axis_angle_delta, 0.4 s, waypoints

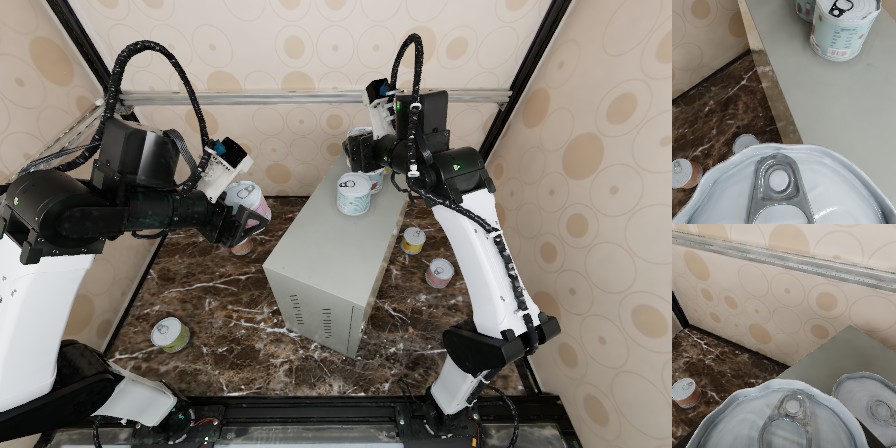R 436 -124 477, 85 40 -35, 42 -91 0, 74. L 276 94 441, 55 -53 -65, -69 -72 0, 74. Camera -57 -59 799, 64 -1 -77, -2 -100 0

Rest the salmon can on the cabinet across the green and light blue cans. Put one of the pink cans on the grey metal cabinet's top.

right position: 2.2 -1.3 1.0; rotation: 0.43 -0.77 -0.47 3.7; gripper: 5.8
left position: -1.9 -4.4 -1.1; rotation: 0.53 0.62 -0.58 3.9; gripper: 5.8
